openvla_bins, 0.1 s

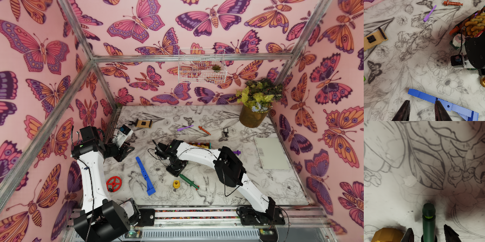R -22 285 875, 6 66 74, 61 -61 50, 32. L -247 124 749, 46 2 89, 78 48 -41, 32. Camera 885, -2 -63 -78

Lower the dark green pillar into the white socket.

128 128 128 128 128 128 88 128 128 128 128 128 128 83
